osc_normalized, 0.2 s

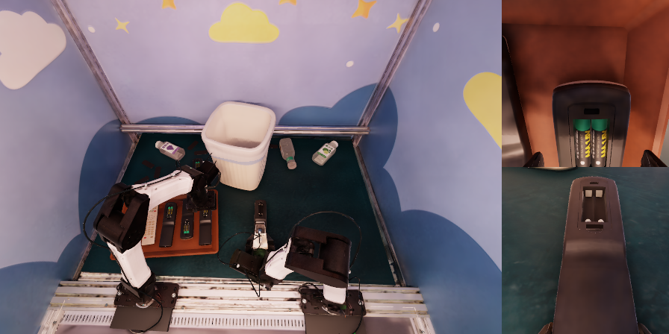R 213 -68 13, 87 0 -50, 1 -100 1, 48. L 308 158 50, 7 1 -100, 14 -99 0, 60. Camera -123 -55 895, 61 3 -79, 4 -100 -1

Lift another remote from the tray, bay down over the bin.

[0.000, 0.000, 0.000, 0.000, 0.000, 0.000, 0.08, 0.000, 0.002, -0.041, 0.000, 0.000, 0.000, -0.26]
